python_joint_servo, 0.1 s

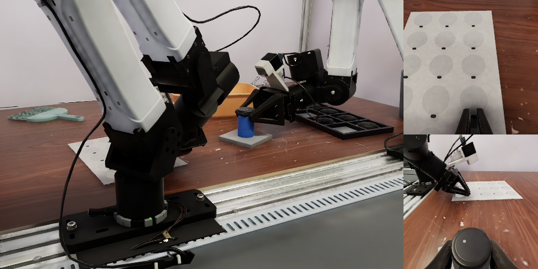R joints 31 118 27 75 -62 -13, 220 2 57, -8 98 -16, 100 7 -1, 39. L joints -58 60 11 -17 -44 -56, 187 215 16, 73 11 -67, 14 -99 -1, 8. Camera -429 419 266, 86 -41 -32, -43 -90 0
right.servo_j([0.543, 2.059, 0.470, 1.304, -1.091, -0.225])
right.gripper.move(0.039)
left.servo_j([-1.014, 1.051, 0.197, -0.290, -0.761, -0.981])
left.gripper.move(0.008)

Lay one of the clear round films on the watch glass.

right.servo_j([0.543, 2.062, 0.470, 1.310, -1.091, -0.225])
right.gripper.move(0.034)
left.gripper.move(0.000)
